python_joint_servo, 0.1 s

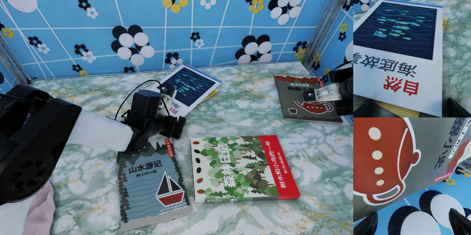R joints -24 124 85 -13 5 -111, 490 -543 46, 52 -34 -79, 84 1 55, 93. L joints -31 130 71 26 0 1, 484 4 13, 70 -44 -56, -54 -84 -1, 93. Camera 21 3 542, 65 -2 -76, -7 -100 -3
right.servo_j([-0.421, 2.170, 1.488, -0.233, 0.084, -1.936])
right.gripper.move(0.093)
left.servo_j([-0.545, 2.269, 1.248, 0.449, 0.005, 0.010])
left.gripper.move(0.093)

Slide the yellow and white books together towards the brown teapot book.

right.servo_j([-0.413, 2.181, 1.479, -0.268, 0.052, -1.924])
left.servo_j([-0.537, 2.244, 1.221, 0.435, 0.018, 0.012])
